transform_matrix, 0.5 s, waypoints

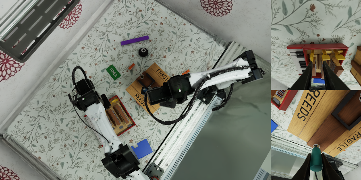R 178 -73 157, 1 0 -100, 43 -90 0, 24. L 404 136 83, -1 1 -100, -38 -93 0, 27. Camera 219 106 985, 11 -15 -98, -81 -59 0
right matrix: 0.903 0.429 0.005 0.178 0.429 -0.903 0.004 -0.073 0.007 -0.002 -1.000 0.157; gripper: 0.024
left matrix: 0.926 -0.378 -0.014 0.404 -0.378 -0.926 0.006 0.136 -0.016 0.000 -1.000 0.083; gripper: 0.027

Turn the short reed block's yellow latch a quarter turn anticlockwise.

right matrix: 0.904 0.429 0.000 0.176 0.429 -0.904 -0.002 -0.074 -0.001 0.002 -1.000 0.154; gripper: 0.012
left matrix: 0.931 -0.365 -0.004 0.410 -0.365 -0.931 -0.001 0.150 -0.003 0.002 -1.000 0.083; gripper: 0.028
